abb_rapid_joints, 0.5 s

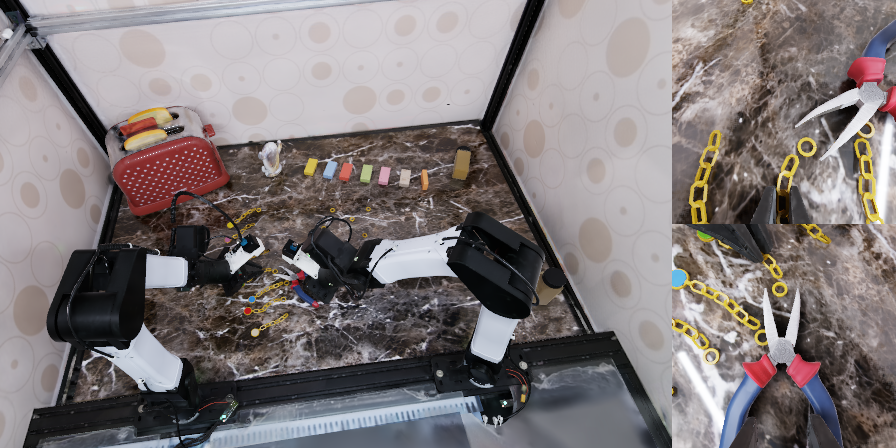R joints 57 99 52 -8 0 -1, 232 34 40, 32 47 -82, 83 -56 0, 31. L joints -5 95 32 1 43 52, 289 165 13, 28 -71 -65, -93 -37 0, 9. Camera -178 -2 859, 57 -4 -82, -11 -99 -2
T_ROB_R: MoveAbsJ [56.7,99.1,51.8,-7.6,0.2,-0.5], vmax, fine, tool0;
T_ROB_R: g_MoveTo 31.0;
T_ROB_L: MoveAbsJ [-5.1,95.3,32.0,1.1,42.8,52.3], vmax, fine, tool0;
T_ROB_L: g_MoveTo 8.7;

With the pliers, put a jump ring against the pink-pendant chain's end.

T_ROB_R: MoveAbsJ [49.6,98.3,54.0,-10.2,-7.8,-14.8], vmax, fine, tool0;
T_ROB_R: g_MoveTo 41.6;
T_ROB_L: g_MoveTo 7.6;
